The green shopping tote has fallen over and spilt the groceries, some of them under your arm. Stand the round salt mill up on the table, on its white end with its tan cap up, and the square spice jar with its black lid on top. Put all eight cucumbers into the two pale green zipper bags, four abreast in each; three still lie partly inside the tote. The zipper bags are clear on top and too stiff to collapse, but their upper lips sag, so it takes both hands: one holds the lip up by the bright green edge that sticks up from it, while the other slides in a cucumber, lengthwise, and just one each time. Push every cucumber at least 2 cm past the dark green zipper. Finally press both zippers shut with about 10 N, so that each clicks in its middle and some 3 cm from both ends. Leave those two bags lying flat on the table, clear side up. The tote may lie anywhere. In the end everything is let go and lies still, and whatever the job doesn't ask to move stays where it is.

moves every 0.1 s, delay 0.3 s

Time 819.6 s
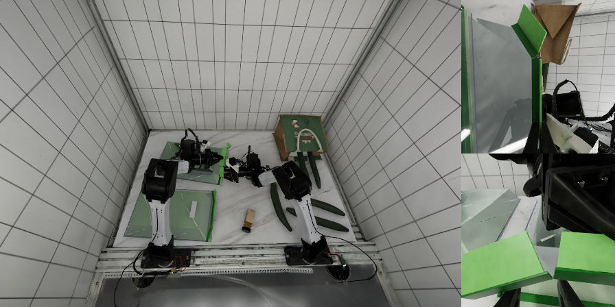C552 R496715385402518505505502600037 L496702400595521524522403497001

R557515450468530476513
R558527446466531474509
R563536442465533472508
R566540438466533470500
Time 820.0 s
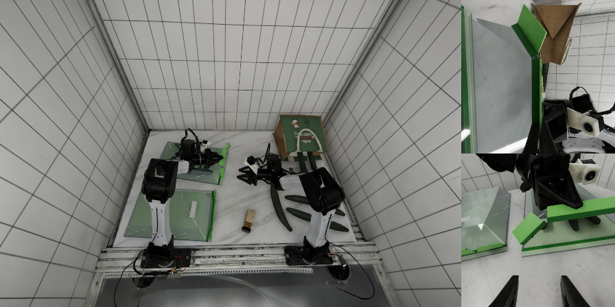C552 R518705377408532522527514595045 L496702400595521524522403497001

R571540436468534469500
R575540435470535468500
R580541435473536466500
R584541433475538465500
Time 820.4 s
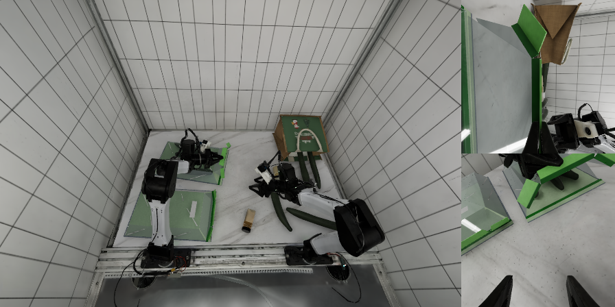C552 R535702361426555538557524578055 L496702400595521524522403497001

R582537434480536465500
R580533436484535466500
R556527451488523475500
R534522465491512484500
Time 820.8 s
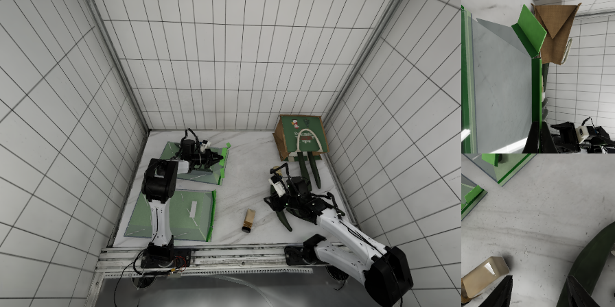C552 R553703344454575548583516554055 L496702400595521524522403497001

R522520480492508488500
R516519489493506490500
R514518493494505491500
R512517496494504492500
